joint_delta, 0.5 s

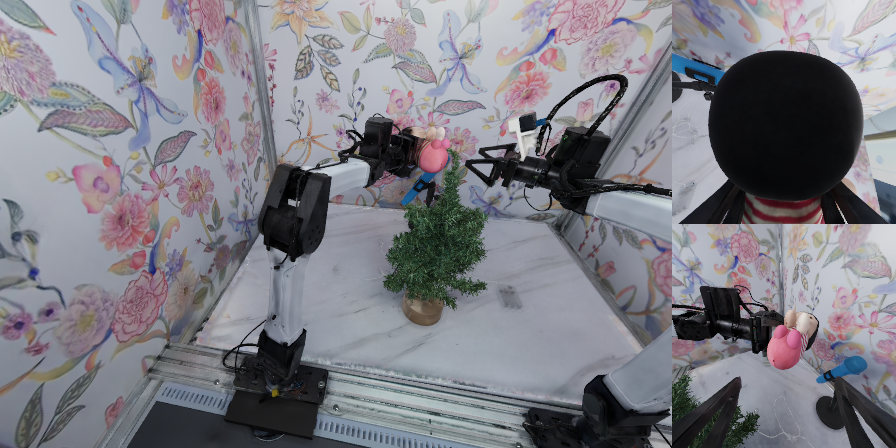R joints 12 91 76 12 -48 -1, 423 -88 384, 50 87 -1, 86 -50 -2, 94. L joints -21 105 91 8 23 -91, 508 40 356, 73 -68 -9, 9 -4 100, 63. Camera -261 136 653, 79 14 -59, 18 -98 0

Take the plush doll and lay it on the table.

L496504519528509499460
